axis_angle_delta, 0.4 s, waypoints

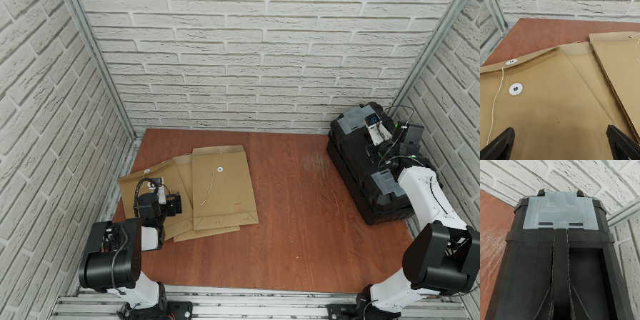R 480 -392 262, 85 -14 -52, 18 -83 52, 13. L 374 347 59, 89 7 -46, 7 -100 0, 94. Camera -120 70 889, 63 0 -78, 1 -100 1

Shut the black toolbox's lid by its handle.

right position: 1.3 -3.7 -1.7; rotation: 0.99 0.17 0.01 21.0; gripper: 0.0
left position: 0.0 0.0 0.0; gripper: 9.4
